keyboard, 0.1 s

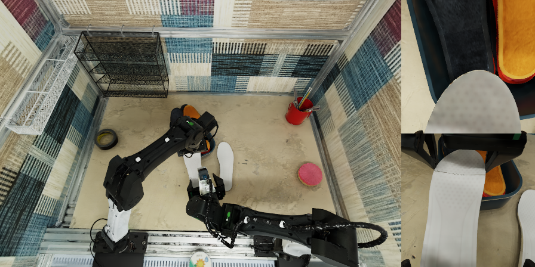R 2 766 232, -22 48 85, 97 -2 26, 85. L -46 781 368, -8 97 23, 97 2 23, 70. Camera 910, -1 87 49, 100 1 0

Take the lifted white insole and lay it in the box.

R> a2 L> a1 s1 x7
